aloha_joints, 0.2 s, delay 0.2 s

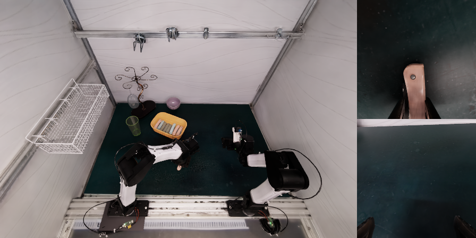R joints -2 92 25 37 -11 1, 386 -284 60, 85 17 -50, 14 -99 -10, 94. L joints -52 109 69 -43 -9 -29, 242 35 17, 19 0 -98, -37 -93 -7, 25. Camera -121 56 872, 64 -1 -77, 0 -100 1
[-0.908, 1.905, 1.201, -0.743, -0.149, -0.513, 0.27, -0.028, 1.613, 0.431, 0.651, -0.200, 0.011, 1.00]

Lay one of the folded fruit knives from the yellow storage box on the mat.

[-0.927, 1.883, 1.170, -0.641, -0.150, -0.545, 0.20, -0.028, 1.613, 0.431, 0.651, -0.200, 0.011, 1.00]
